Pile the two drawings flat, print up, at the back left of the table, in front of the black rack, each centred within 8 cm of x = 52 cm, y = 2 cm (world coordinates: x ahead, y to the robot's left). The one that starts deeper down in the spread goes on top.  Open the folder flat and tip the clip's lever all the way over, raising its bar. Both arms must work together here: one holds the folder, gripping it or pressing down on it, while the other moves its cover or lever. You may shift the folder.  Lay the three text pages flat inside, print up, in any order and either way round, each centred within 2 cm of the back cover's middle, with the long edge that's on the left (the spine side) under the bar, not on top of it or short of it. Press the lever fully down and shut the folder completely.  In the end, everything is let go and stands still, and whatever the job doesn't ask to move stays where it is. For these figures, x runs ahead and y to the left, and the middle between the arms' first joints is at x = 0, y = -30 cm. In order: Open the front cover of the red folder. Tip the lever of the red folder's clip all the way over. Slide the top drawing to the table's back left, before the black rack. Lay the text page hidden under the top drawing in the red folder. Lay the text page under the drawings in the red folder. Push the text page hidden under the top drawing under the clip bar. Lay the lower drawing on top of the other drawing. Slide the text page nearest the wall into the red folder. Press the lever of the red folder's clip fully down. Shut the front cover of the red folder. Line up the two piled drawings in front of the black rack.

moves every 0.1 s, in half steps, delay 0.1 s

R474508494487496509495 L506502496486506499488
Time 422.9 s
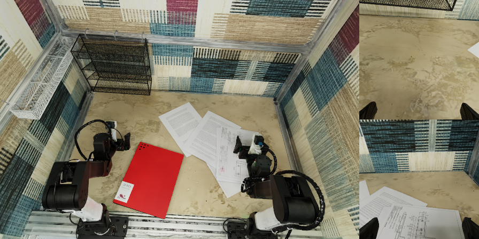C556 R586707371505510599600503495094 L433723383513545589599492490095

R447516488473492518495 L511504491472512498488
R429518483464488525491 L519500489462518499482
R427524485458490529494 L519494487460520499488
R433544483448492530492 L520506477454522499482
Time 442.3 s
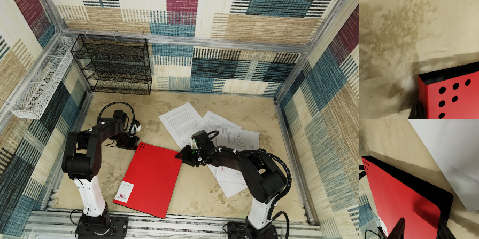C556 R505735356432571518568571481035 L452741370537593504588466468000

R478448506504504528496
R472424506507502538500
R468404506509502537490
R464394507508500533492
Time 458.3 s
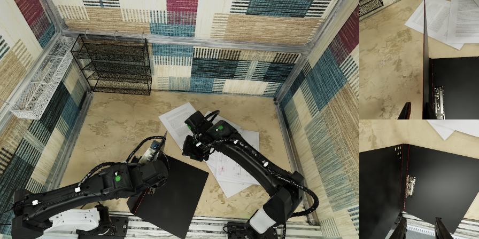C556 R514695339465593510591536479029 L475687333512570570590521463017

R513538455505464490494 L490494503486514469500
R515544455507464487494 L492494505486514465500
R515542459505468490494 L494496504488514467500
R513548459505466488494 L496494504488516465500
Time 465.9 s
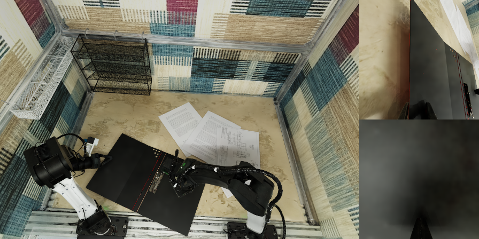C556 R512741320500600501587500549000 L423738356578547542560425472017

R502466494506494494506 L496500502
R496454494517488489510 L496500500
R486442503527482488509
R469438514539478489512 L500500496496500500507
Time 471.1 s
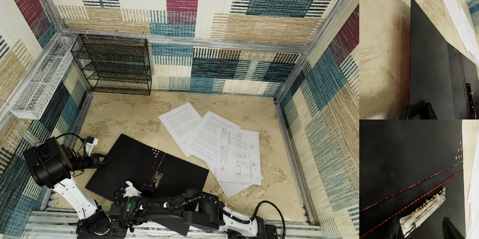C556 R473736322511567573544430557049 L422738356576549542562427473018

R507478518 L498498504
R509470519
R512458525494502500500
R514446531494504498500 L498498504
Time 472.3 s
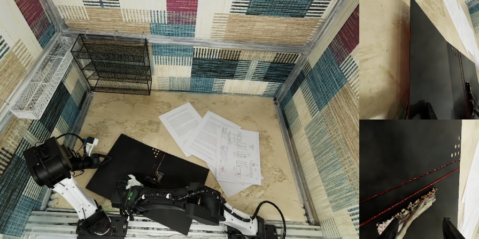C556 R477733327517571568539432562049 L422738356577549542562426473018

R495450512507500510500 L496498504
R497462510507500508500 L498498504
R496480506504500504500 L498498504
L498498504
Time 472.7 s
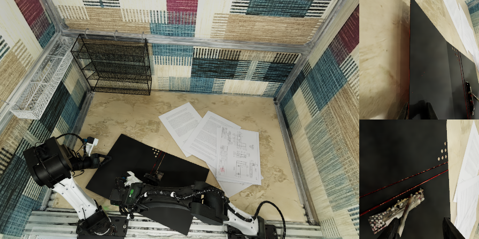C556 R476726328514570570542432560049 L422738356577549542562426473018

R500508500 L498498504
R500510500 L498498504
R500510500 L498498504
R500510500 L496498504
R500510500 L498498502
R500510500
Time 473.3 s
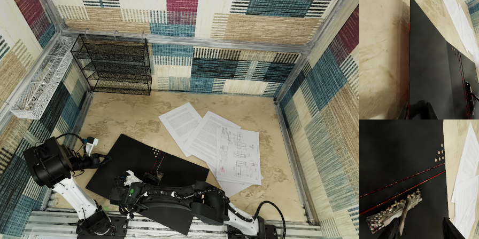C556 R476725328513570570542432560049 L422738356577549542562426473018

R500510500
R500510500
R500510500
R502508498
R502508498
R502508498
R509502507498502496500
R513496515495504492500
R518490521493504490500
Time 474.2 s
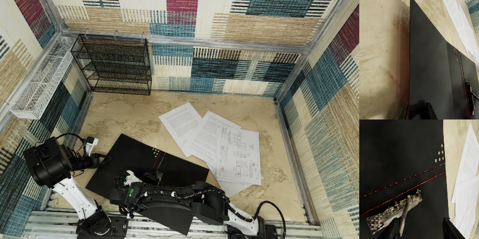C556 R476725329514570570542432560049 L422738356577549542562426472018

R518484525491504489500
R518484523489502489500
R518488523489502489500
R518494521487502489500
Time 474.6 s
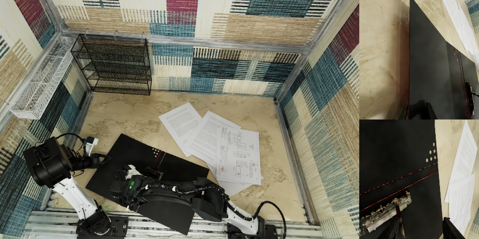C556 R478723334518570569542431559049 L422738356577549542562426472018

R517498519485502489500
R517502517485500491500
R515504513488498495500
R513506509488498497500
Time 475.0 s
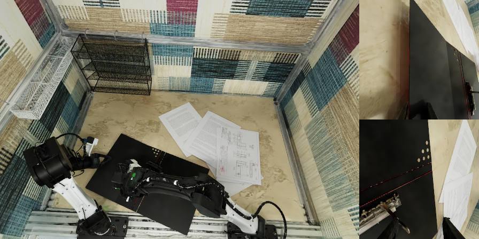C556 R480722339521571567540431561049 L422738356577549542562426472018

R508504505488498499500
R506502506488498503500
R506500506490498503500
R504498506490498505500
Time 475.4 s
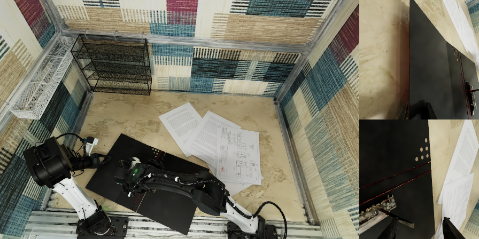C556 R482723341523573565538432563049 L422738356577549542562426472018

R500492500492498507500
R498488496494498506500
R497486492494500506500
R495484492494500506500
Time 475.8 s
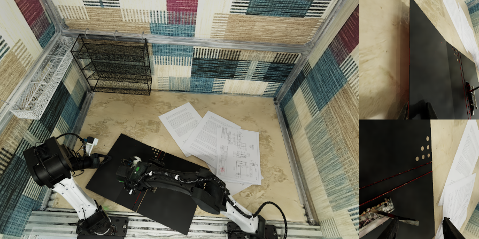C556 R483725343524573564538433564049 L422738356577549542562426472018

R497484492494500506500
R497482492494500506500
R497482492496500506500
R498480494498500506500
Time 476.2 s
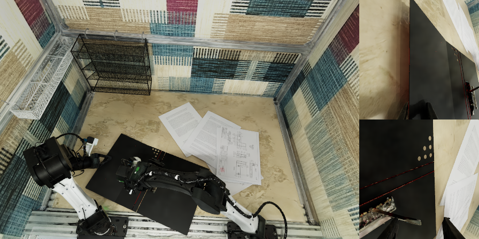C556 R482725342523575562538434565049 L422738356577549542562426472018

R498480496
R498486498
R500494498
hold
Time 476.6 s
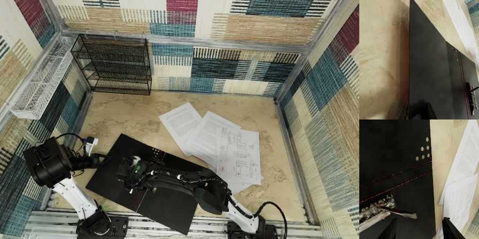C556 R482722342521576562540435565049 L422738356577549542562426472018

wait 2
R503506510498500500500
R507510518496500502500
R510516525494498502500
R510520531492498503500
R506522532492498505500
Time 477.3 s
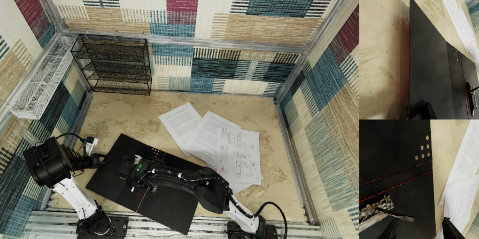C556 R484724344521577560540437567049 L422738356577549542562426472018

R502524528492496507500
R499520518496496504500
R499520516496496504500
R497518514496498504500
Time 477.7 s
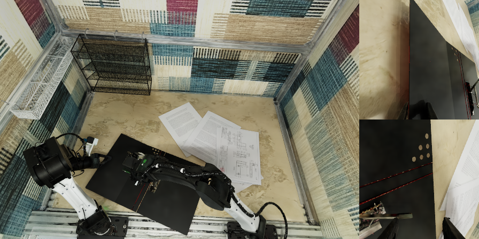C556 R485727347520579558540440569049 L422738356577549542562426472018

R499520516496498504500
R499516514
R501518512496498504500
R499518512
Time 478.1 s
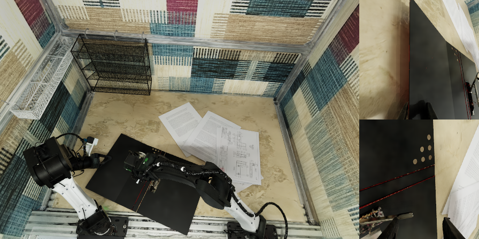C556 R486729348519580556541441570049 L422738356577549542562426472018

R501520512
R499518514496498504500
R499516512
R499510508
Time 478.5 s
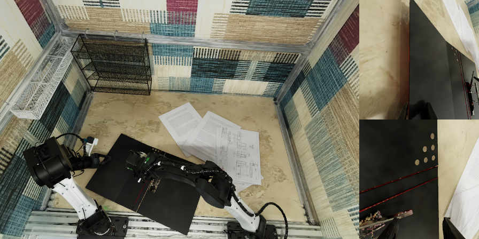C556 R486731349518582555541443571049 L422738356577549542562426472018

R498508506
R498506504
R498504504
R498504504
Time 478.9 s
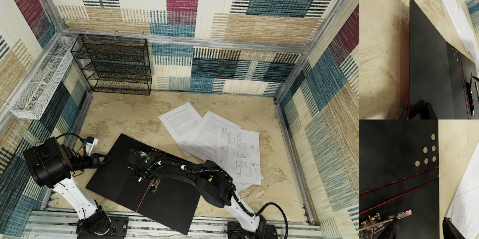C556 R486732350518582554541444572049 L422738356577549542562426472018

R498504504
R498502504
R500504504
R500502504
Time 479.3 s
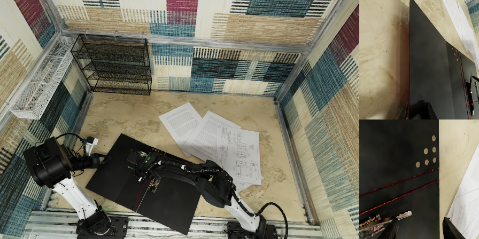C556 R486732350517582554541444572049 L422738356577549542562426472018

R500504502
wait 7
R506474498
R512444493
R514442493
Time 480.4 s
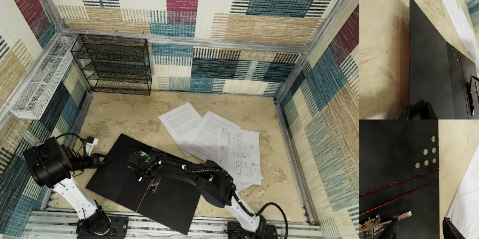C556 R486731350517582554541444572049 L422738356577549542562426472018

R531428488496498502500
R547420483492494505500
R549432481490494503500
R563458478486490503494 L496500502
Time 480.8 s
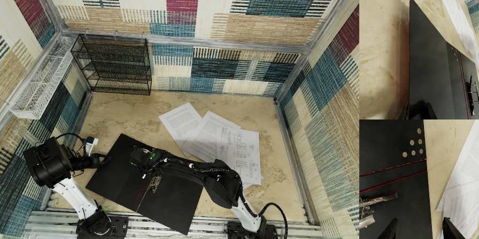C556 R493721349515584553542446573049 L422738356577549542562426472018

R570486473480486501494 L490500503
R582504468476484502500 L486500505
R578500472474482506500 L482500507
R568492475477480512500 L479502510
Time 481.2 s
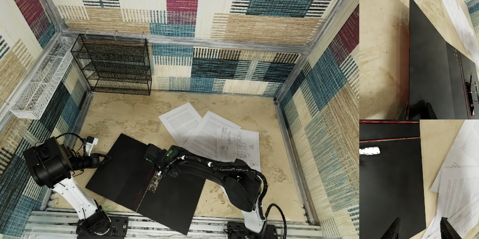C556 R508721346514589544540454579044 L422738357577549542562427471018

R564492473477478512500 L478504508
R562496472477478512492 L480508503
R564500471475478510492 L482510501
R566502469475476510495 L482510501
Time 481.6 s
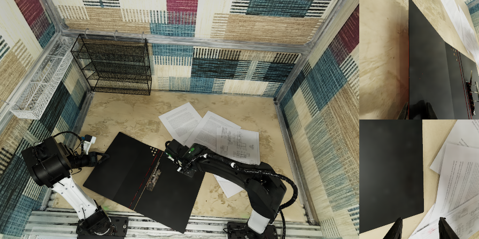C556 R520720344508593536539464585039 L419737358576549543563428470018

R568502469475476510495 L486510501
R568502467475476510500 L492508499
R568502467475474510500 L494510498
R568502467472474508500 L496510498
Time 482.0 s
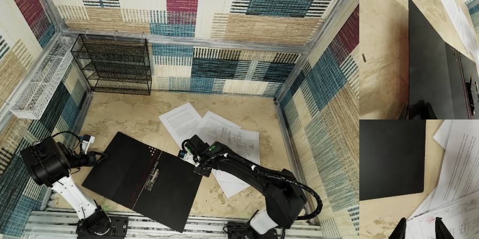C556 R536720341501597525535476590032 L418737359576549543563428470018

R572504463472472508500 L496510498
R565504459472472508500 L496510498
R545506461476476506500 L496508498
R534504464478476506492 L496506498
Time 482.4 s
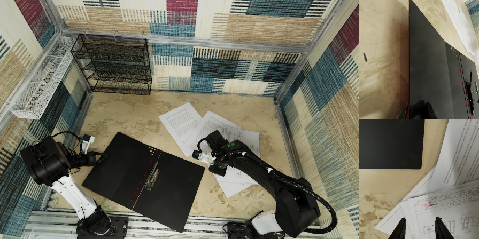C556 R547720340497598517532485594032 L418738359577548542562427471018

R528506466478478506492 L498504498
R530504466478482506495
R526502466480484505500
R518502467482484505500
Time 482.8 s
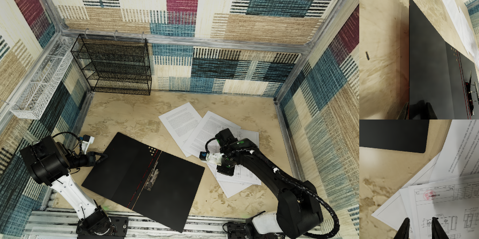C556 R554721338494599510527492596024 L417738358577548542561427471018

R514502467484484505500
R510502469484486503500
R510502469486488503500
R510502471486488503500
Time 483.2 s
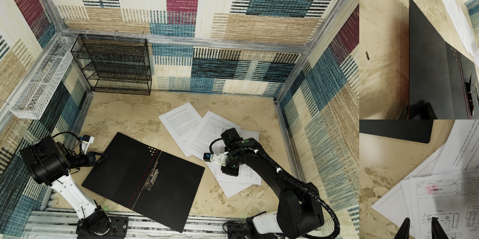C556 R557721337493599507523495597024 L417738358577548542561427471018

R510500471486490505500
R504500474486490505500
R498500474488492505500
R492500474488492503500
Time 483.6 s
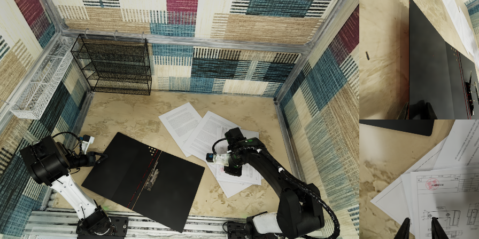C556 R559721337492600506522496597024 L417738358577548542561427471018

R492500474488494503500
R492500474488494503500
R492500476490494503500
R493500480492494503500
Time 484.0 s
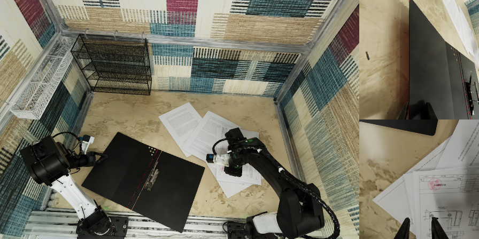C556 R559721335491600503521498598024 L417738358577548542562427471018

R495500486494496502500
R497500492
R498500496
hold
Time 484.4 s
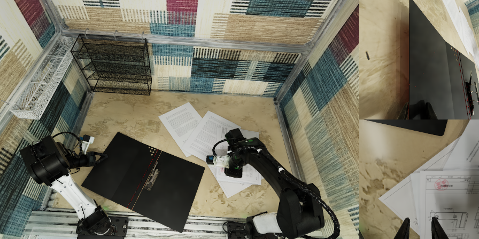C556 R559721334490600501520501598024 L417738358577548542562427471018

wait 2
R500522504500500496500
R500544506499500492500
R501564508499500488500
R503574514499500484500
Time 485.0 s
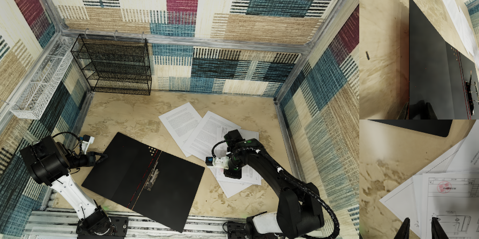C556 R558724333491600499518502598024 L417738358577548542562427471018

R505554520501502488500
R506546524505504488500
R506540522505504490500
R507544516503504488500
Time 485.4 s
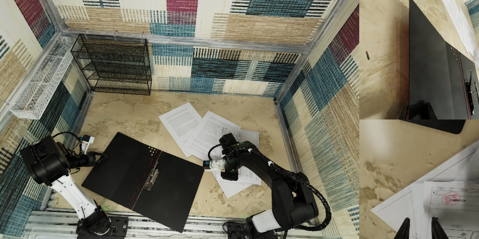C556 R558733334496600498516503599024 L417738358577548542562427471018

R507542512501504490500
R507530512503504492500
R507524512504504494500
R507524510504504494500
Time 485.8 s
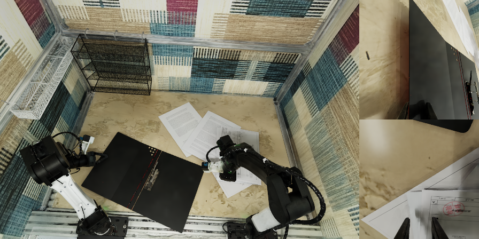C556 R558737334498600498516502599024 L417738358577548542562427471018

R507526508502504494500
R508528505502504494500
R508528505502506494500
R506526506502506494500
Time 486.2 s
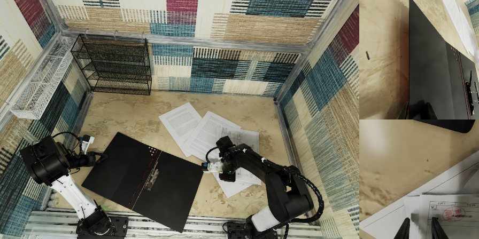C556 R558739334498600498516502599024 L417738358577548542562427471018

R506520506500504494500
R506516506502504494500
R508512505502504496476
R508512505502504496476
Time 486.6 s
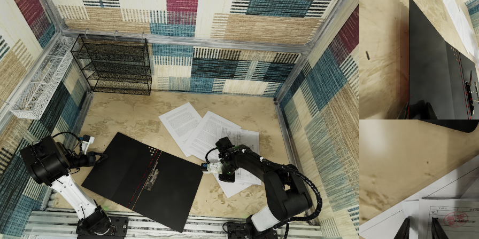C556 R558740335498600499516501599008 L417738358577548542562427471018

R508510503500504494492
R506510504500504494493
R506510504500504496493
R506506504
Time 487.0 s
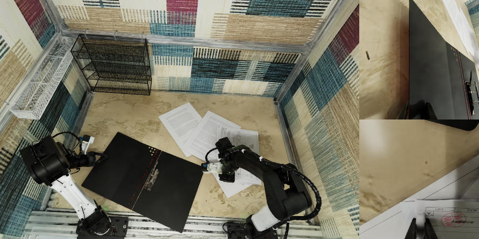C556 R558741335499600499517501598008 L417738358577548542562427471018

R504504504
R502504502
hold
hold
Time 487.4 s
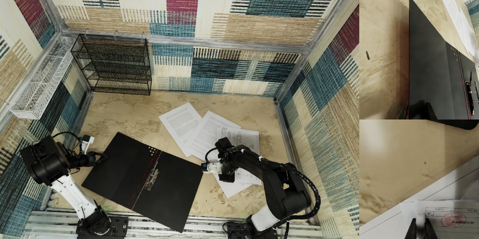C556 R558741335500600499518501598008 L417738358577548542562427471018

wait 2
R498480504
R495460508
R491438513
R487424513
R492438503
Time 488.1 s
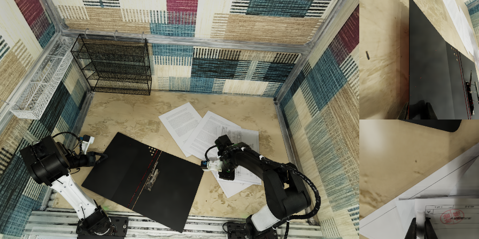C556 R558736338501600500519500598008 L417738358577548542562427471018

R495458490
R499472484
R497476488
R495474492
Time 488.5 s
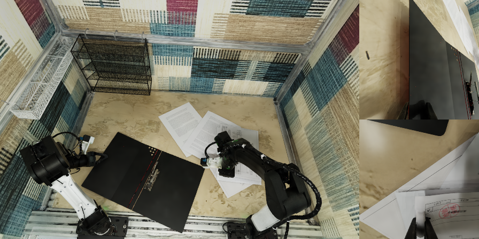C556 R558734338502600498519501598008 L417738358577548542562427471018

R496474494
R494478498
R494484500
R496494500
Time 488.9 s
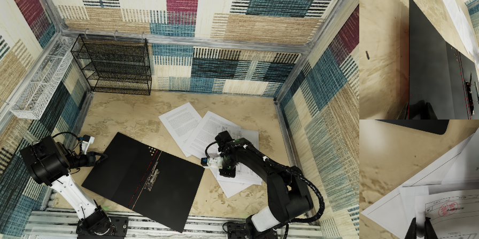C556 R558732337502600499519501598008 L417738358577548542562427471018

R496500498
hold
hold
hold
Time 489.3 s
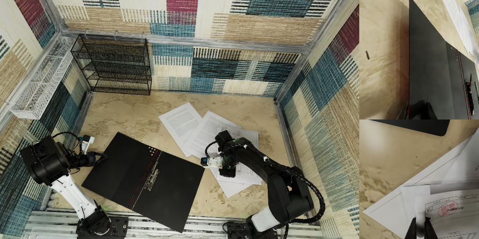C556 R557731337501600498519501598008 L417738358577548542562427471018

hold
hold
hold
R480498525502486500493
R461494547504472500493
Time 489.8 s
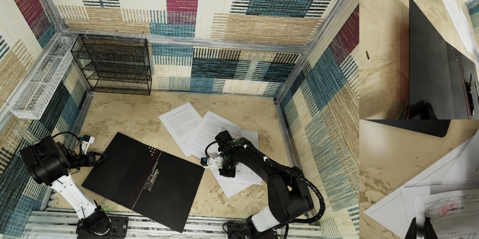C556 R557731338500600499518501598008 L417738358577548542562427471018

R461498549504470500493
R459506549502466498493
R459510549502462496493
R465508545502466498493
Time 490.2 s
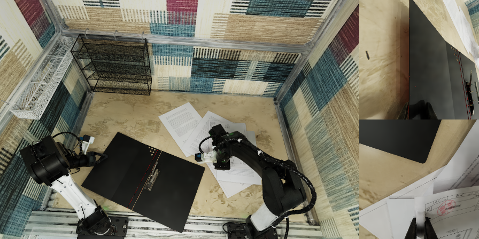C556 R549729347499600503502497600008 L417738358577548542562427471018

R461506547502464498493
R461506551502460496493
R465508545502466496493
R461512545502462496493
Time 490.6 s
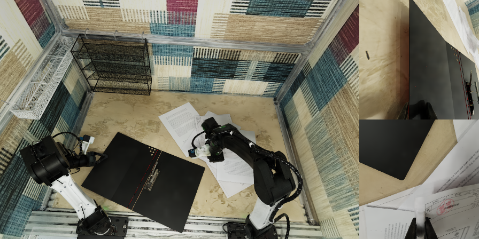C556 R541727356497600506485493599008 L417738358577548542562427471018

R461512545500460494493
R467512542500466494493
R461514545502462496493
R457514539500458494493
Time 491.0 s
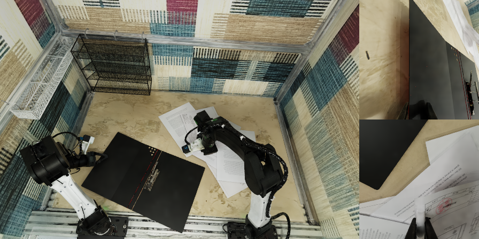C556 R534727364495600509468490594008 L417738358577548542562427471018

R464514535500464494493
R454516535504464500493
R452520533506462502493
R462520527504470502493
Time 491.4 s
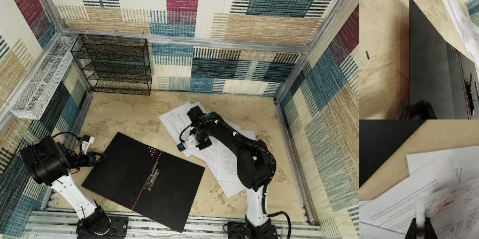C556 R527726370493599511454487588008 L417738358577548542562427471018

R450520532509466507493
R440522536511464511493
R423520546517458515493
R411522550519454517493
